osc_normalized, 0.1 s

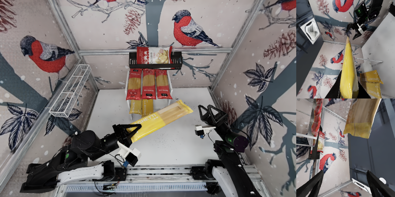R 224 -217 410, 64 59 49, -59 -4 81, 94. L 101 100 446, 49 -87 -1, -16 -7 -99, 18. Camera -118 58 900, 64 0 -77, -1 -100 -1

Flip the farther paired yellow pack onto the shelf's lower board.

[0.000, -0.008, -0.015, 0.001, 0.031, -0.001, -1.00, 0.007, 0.012, -0.056, 0.025, 0.009, 0.027, 1.00]
